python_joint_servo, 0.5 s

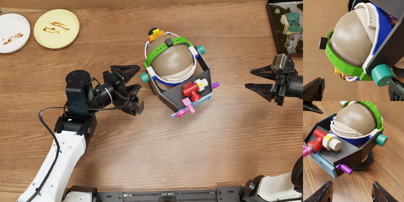R joints -28 95 75 -80 -69 -100, 317 -238 230, 39 84 -37, 91 -42 0, 42. L joints -7 73 39 9 42 90, 341 87 217, 57 -77 -30, -41 5 -91, 68. Camera 36 34 888, 33 1 -94, -3 -100 -3
right.servo_j([-0.484, 1.660, 1.311, -1.393, -1.200, -1.738])
right.gripper.move(0.042)
left.servo_j([-0.130, 1.267, 0.680, 0.157, 0.737, 1.562])
left.gripper.move(0.068)

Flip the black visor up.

left.servo_j([-0.063, 1.391, 0.450, 0.620, 1.053, 1.863])
left.gripper.move(0.075)
